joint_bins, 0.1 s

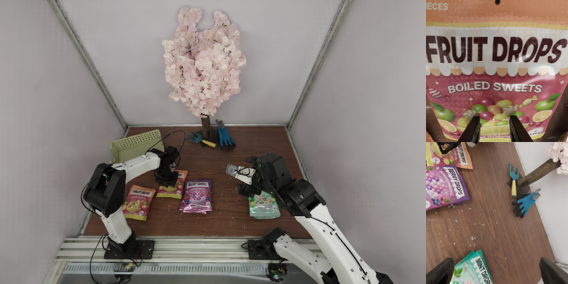R joints 32 49 69 -60 0 -45, 209 -173 291, 63 41 -66, 77 -35 53, 92. L joints -25 105 70 -57 1 -20, 286 172 33, -4 -1 -100, -8 -100 1, 31. Camera -125 -71 871, 65 2 -76, 1 -100 -2

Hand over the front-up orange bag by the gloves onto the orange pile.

128 128 128 128 128 128 254 129 132 134 127 128 129 84
